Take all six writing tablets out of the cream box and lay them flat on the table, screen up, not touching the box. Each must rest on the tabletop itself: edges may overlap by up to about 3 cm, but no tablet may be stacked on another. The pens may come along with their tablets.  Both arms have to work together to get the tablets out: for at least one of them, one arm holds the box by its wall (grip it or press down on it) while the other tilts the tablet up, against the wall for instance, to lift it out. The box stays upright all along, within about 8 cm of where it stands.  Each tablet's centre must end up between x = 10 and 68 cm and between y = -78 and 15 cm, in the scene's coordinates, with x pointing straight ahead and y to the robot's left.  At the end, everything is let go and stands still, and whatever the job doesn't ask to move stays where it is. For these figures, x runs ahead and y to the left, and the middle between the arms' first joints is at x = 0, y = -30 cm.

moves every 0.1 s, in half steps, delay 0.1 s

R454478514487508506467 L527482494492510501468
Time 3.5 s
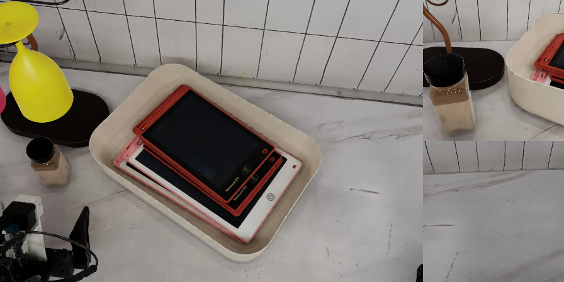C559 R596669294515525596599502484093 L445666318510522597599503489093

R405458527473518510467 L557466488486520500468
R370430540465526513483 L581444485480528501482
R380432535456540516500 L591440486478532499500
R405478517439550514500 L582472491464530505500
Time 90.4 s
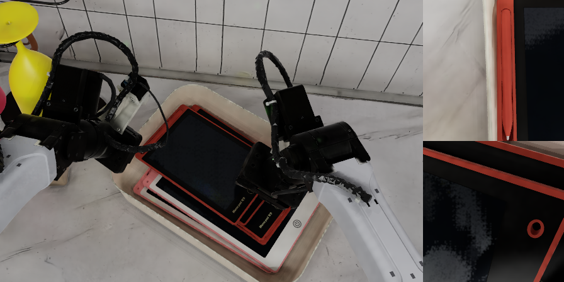C559 R522680333465592519584540463043 L471674352535582546580499441003

R460468532530482510500
R460466532534486510500
R460464534538488509500
R458462534541488506500
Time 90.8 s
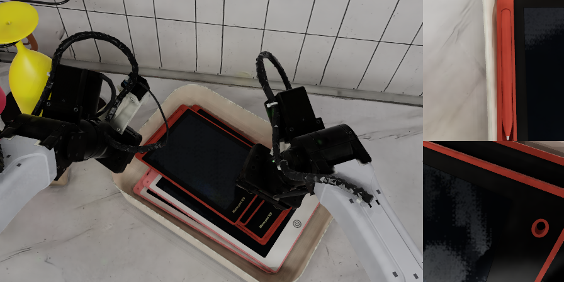C559 R522680333464591521586541468043 L471674352535582546580499441003

R458462534541490505500
R458460534543490502500
R458458534545490502500
R458456534547490502500
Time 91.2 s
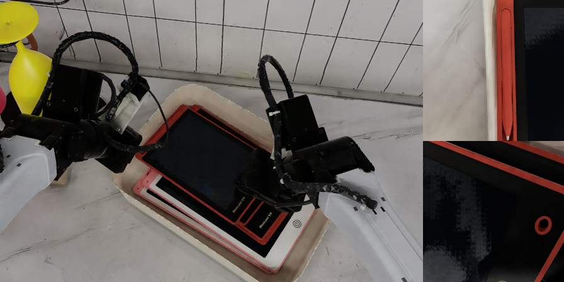C559 R522680333464590527586542473043 L471674352535582546580499441003

R458456534547490502500
R458454532549490501500
R458452532549490501500
R458450532549490503500
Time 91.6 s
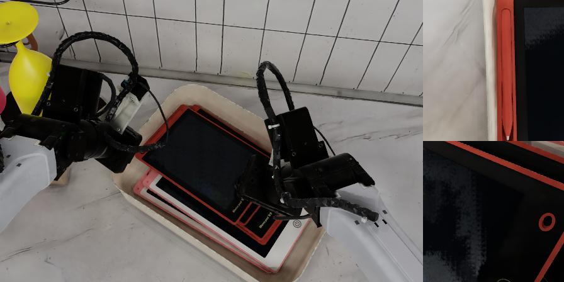C559 R522680332466587535588542479043 L471674352535582546580499441003

R460450530547490504500
R460448530547490506500
R460446530547490506500
R459446528547492506500
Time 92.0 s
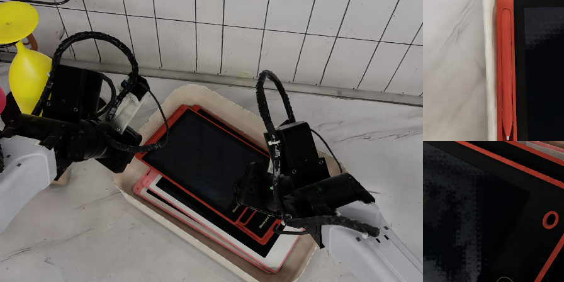C559 R522680332467584544589542486043 L471674352535582546580499441003

R459444528547492506500
R461446525545494506500
R463446523545494506500
R466452519539494507500
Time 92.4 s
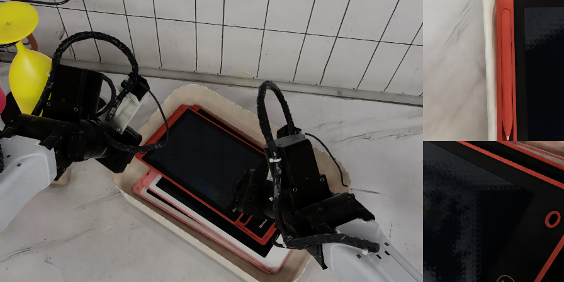C559 R522680332468579552590542491043 L471674352535582546580499441003

R468456514535496507500
R471464510525496507500
R475472505519496504500
R475472505515496504500
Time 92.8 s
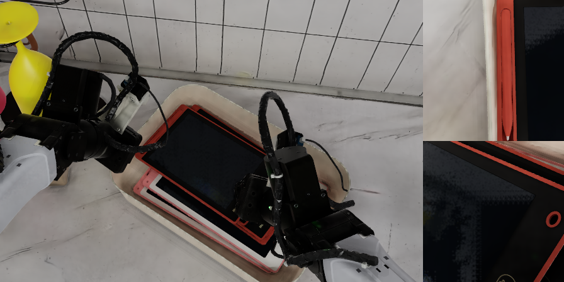C559 R522680332469575559591542495043 L471674352535582546580499441003

R475472505513496504500
R475472505513496504500
R475472505513496504500
R475472505513496504500
R475472505513496504500
R475472505513496504500
R475472505513496506500
R475472505513496506500
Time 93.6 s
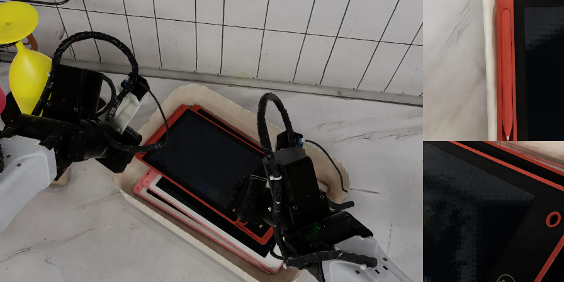C559 R522680332470575559591541495043 L471674352535582546580499441003

R475472505513496506500
R476472505511496505500
R475472505511496505500
R475472505511496505500
R473468510513500508500
R472464514514502510500
R472462516514512510500
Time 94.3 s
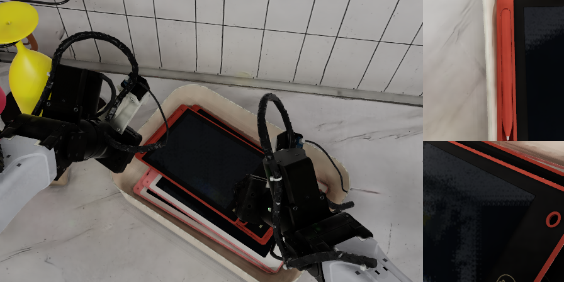C559 R522680332470574560591541495043 L471674352535582546580499441003

R470460518514522512500
R472462518514530512500
R472464518512534513500
R472464518512536515500
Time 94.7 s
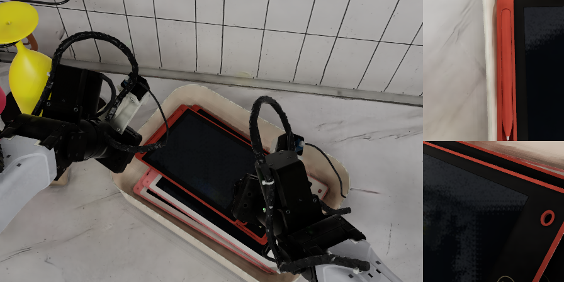C559 R522680332476574563590541487043 L471674352535582546580499441003

R472464518510538515500
R472464518510538517500
R472464518508536517500
R470464518511534521500
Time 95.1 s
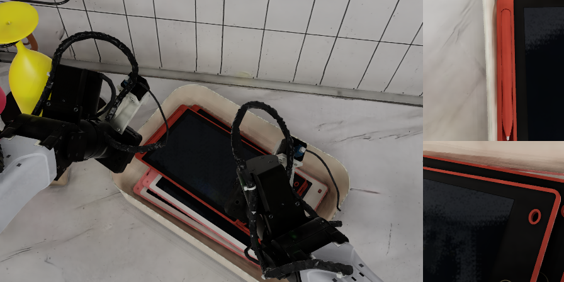C559 R522679333488573567587541472043 L471674352535582546580499441003

R470464518511534523500
R468462518513532524500
R464460519514530526500
R464460519516524528500
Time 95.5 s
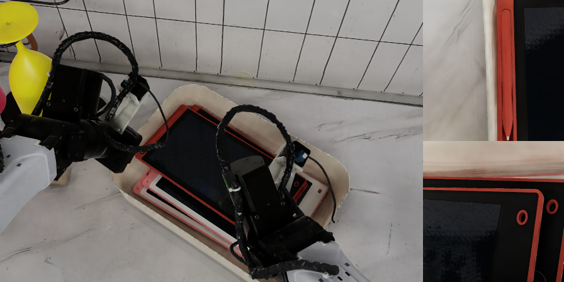C559 R522679334497572569580543459044 L471674352535582546580499441003

R464460519518522528500
R466462517518516528500
R468464514517512524500
R471470512515508520500
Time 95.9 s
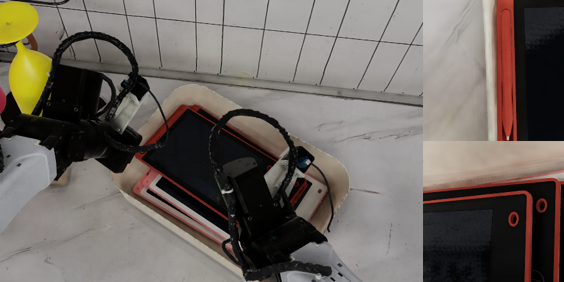C559 R522679334502571571574547451044 L471674352535582546580499441003

R475474509512506516500
R473474508512504516500
R473474508512502515500
R473474508510502515500
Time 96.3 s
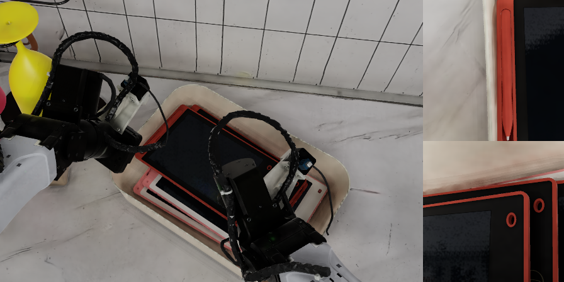C559 R523679334503570571572548450044 L471674352535582546580499441003

R473474508510502515500
R473474508510502515500
R473474508510500515500
R473474508510500515500
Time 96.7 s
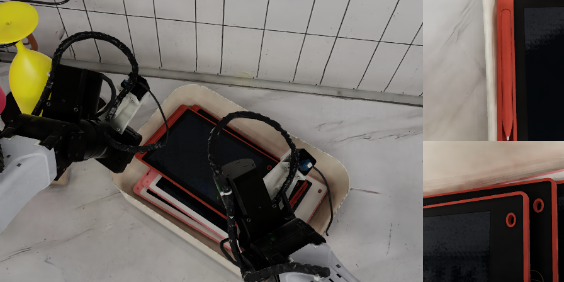C559 R523679334503570572571549450044 L471674352535582546580499441003

R473476508510500513500
R473476508510500513500
R473476508510498513500
R473476508510498513500
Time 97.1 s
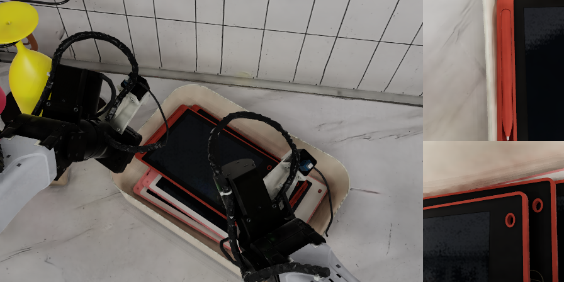C559 R523679334503570572571549449044 L471674352535582546580499441003

R475476507510498511500
R473476508510498511500
R465460511512496516500
R457446512517494520500
R456436514519494524500
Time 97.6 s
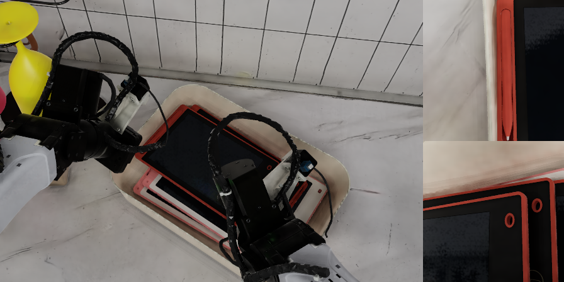C559 R523679334503569572570550449044 L471674352535582546580499441003

R454426514522492527500
R454418514525492533500
R453408512527490537500
R453400512527490539500
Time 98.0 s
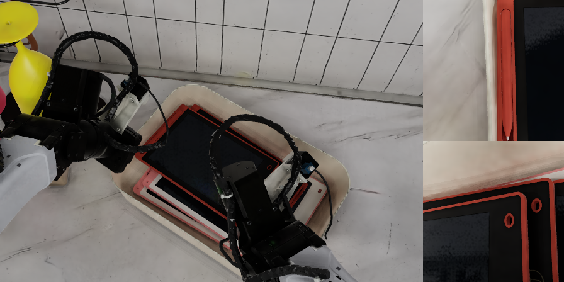C559 R523679334503568573568552449044 L471674352535582546581499441003

R451394511528488541500
R451386511528488543500
R453378512528486543500
R461372513528488541500
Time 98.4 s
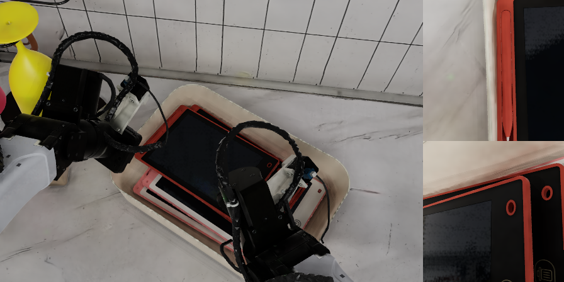C559 R519678334494565575564561453044 L471674353535582546581499441003

R476366515529492538500
R492364517529496534500
R505366520529498532500
R513374520528500530500
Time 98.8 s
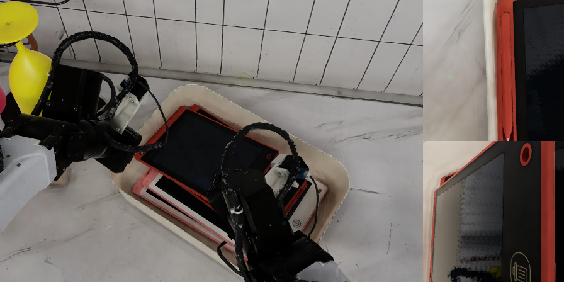C559 R512674333476560576556572460044 L471674353535582546581499441003

R521380523526500529500
R530386526526502527500
R536388527526504527500
R540396525523506521500
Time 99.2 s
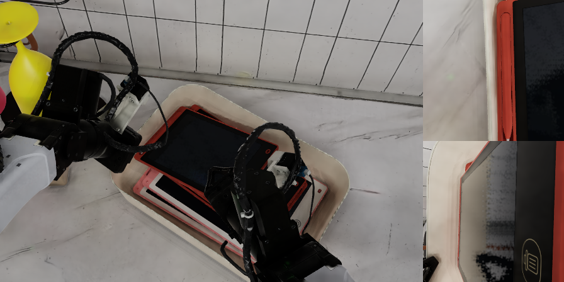C559 R509670332465554576549580466044 L471674353535582546581499441003

R541404523520506515500
R533406520514498516500
R526410517509488519500
R525410519507484519500
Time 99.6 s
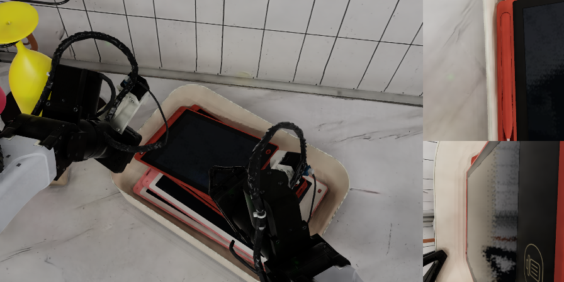C559 R508670332457552574545583468044 L471674353535582546581499441003

R523410521505482520500
R522410525504482518500
R520414526504480516500
R524428529502482512500
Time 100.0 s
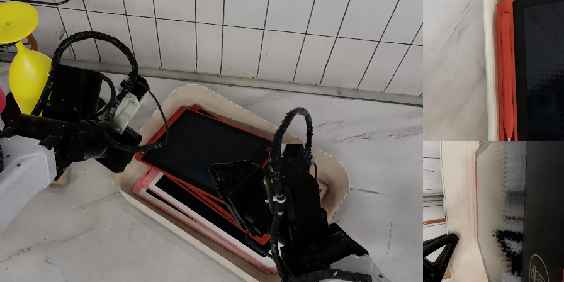C559 R508667333442550565540586469044 L471674353535582546581499441003

R528448528499486508500
R533462532500496500500
R535466534503506492500
R534464530507510489500
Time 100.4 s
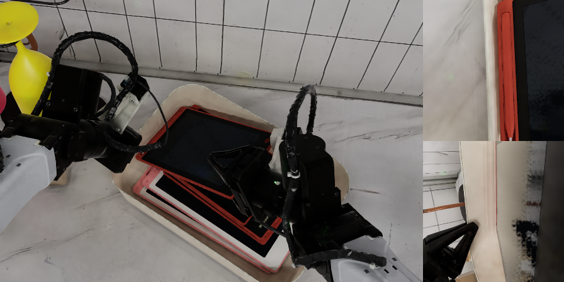C559 R507663335433547557537588470044 L471674353535582546581499441003

R536458529509512491500
R538460527511512492500
R538460527511512492500
R538460527511512492500
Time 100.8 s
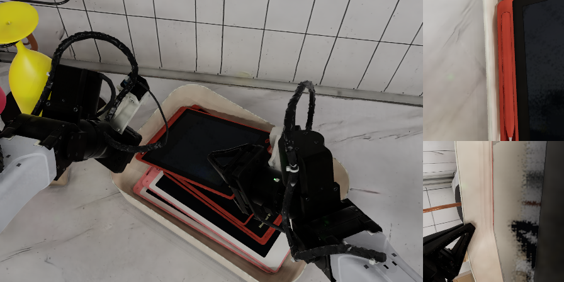C559 R507663335433549556538587469044 L471674352535582546581499441003

R538460527511512492500
R532460524509510495500
R529464520510510497500
R520470513508508499500
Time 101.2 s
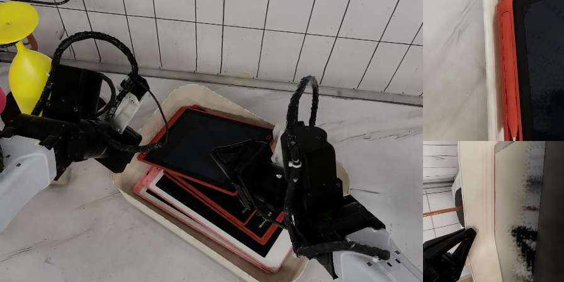C559 R509662337435549558540587470044 L471674352535582546581499441003

R509474505506504499500
R500474498
R497474496
R495476497
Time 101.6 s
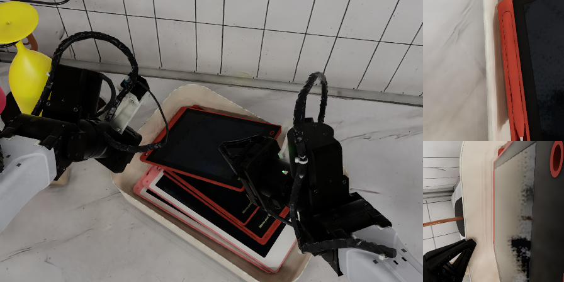C559 R512661338438550561540587470044 L471674352535582546581499441003

R498486498
hold
R498506500
R498506500
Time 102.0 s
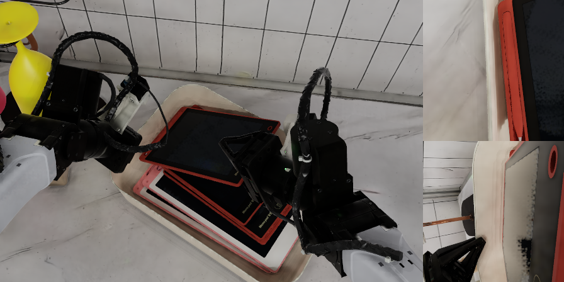C559 R512658338438548562539587472044 L471674352535582546581499441003

R498506500
R498506500
R498506500
R498506500
R500506500
R500506500
R500506500
R498506502493500491460
R496508503485500480460
R496508503487500482477
R492512503494498487495
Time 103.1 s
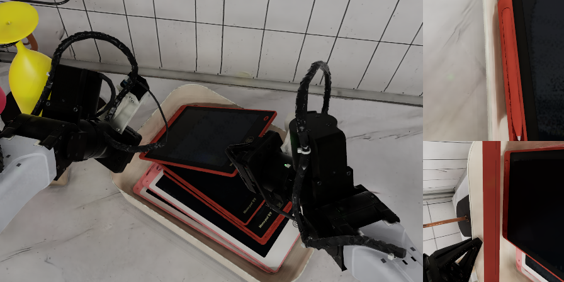C559 R512657338440553560542585468005 L471674353535582546581499441003

R492522499497498492500
R494524499497498494500
R492522501
R490520501
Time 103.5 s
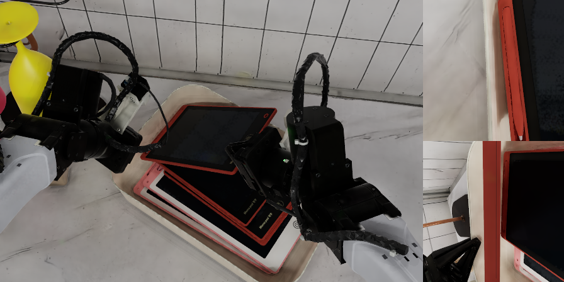C559 R513656338441555559545583467005 L471674352535582546580499440003

R492518501
R492514501
R494514501
R494514501
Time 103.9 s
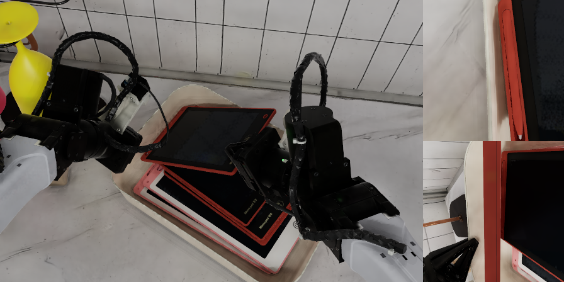C559 R512657338442556559546582467005 L471674352535582546580499441003

R494512501
R494514501
R494512501
R494512501
R494512501
R494512501
R494512501
R507490493505498505496
R518468485510498515496
R532444471515498522496
R545416462520500530496
R558384450523500533496
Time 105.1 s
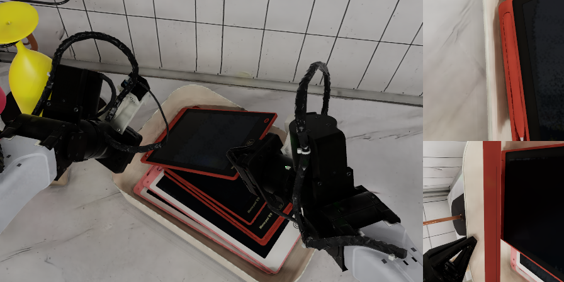C559 R513659336440553560543585469005 L471674352535582546580499441003

R568354448527502539496
R564348455529502538496
R555356458531500536496
R547388457524500529496
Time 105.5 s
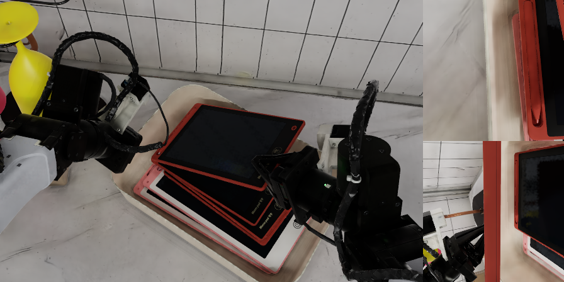C559 R523649330436541564532591474005 L471674352535582546580499441003

R546420453517504522496
R557442446510512515496
R569446442510520511496
R601442454509530509496
